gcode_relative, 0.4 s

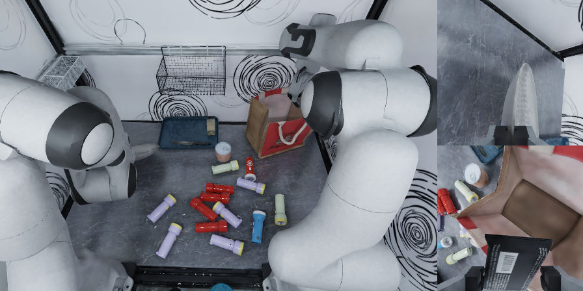R 605 -378 307, -24 12 -96, 80 -54 -27, 48. L 414 305 140, 52 25 -82, 80 17 57, 5. Camera -112 -72 878, 63 1 -78, 1 -100 0

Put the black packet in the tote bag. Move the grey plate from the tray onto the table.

T1 G91 G1 X14.3 Y22.8 Z-9.7 A2.4 B-0.5 C-1.4 S4.1
T2 G91 G1 X-8.9 Y-1.5 Z-23.0 A-0.3 B2.5 C-0.2 S0.0
